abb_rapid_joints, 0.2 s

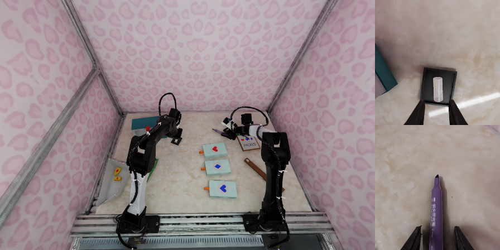R joints 0 134 94 -19 -41 -47, 535 -191 20, 39 66 -65, 86 -51 -1, 39. L joints -19 126 104 -47 0 -2, 481 141 61, 31 -10 -94, -29 -96 0, 29. Camera -112 66 893, 64 0 -77, -1 -100 0
T_ROB_R: MoveAbsJ [0.2,133.9,94.2,-18.7,-41.0,-46.9], vmax, fine, tool0;
T_ROB_R: g_MoveTo 38.7;
T_ROB_L: MoveAbsJ [-19.1,126.1,103.6,-47.3,-0.1,-1.7], vmax, fine, tool0;
T_ROB_L: g_MoveTo 29.4;

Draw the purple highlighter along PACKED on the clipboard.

T_ROB_R: MoveAbsJ [0.5,134.7,93.6,-17.2,-40.8,-46.5], vmax, fine, tool0;
T_ROB_R: g_MoveTo 37.8;
T_ROB_L: g_MoveTo 30.6;
